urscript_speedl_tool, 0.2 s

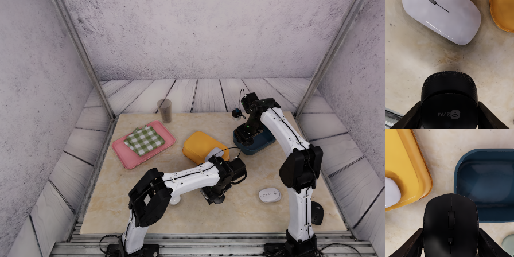R 239 725 579, -6 98 21, 86 -5 51, 61. L 83 809 344, -2 99 14, 81 -6 58, 61. Camera 885, -1 75 66, 100 1 0

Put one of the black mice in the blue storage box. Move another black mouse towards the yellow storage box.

speedl(in_tool([0.010, 0.122, 0.067, 0.02, 0.01, 0.03]), a=5) # right
rq_move(194) # right
speedl(in_tool([-0.079, 0.055, 0.078, 0.02, 0.03, -0.07]), a=5) # left
rq_move(196) # left
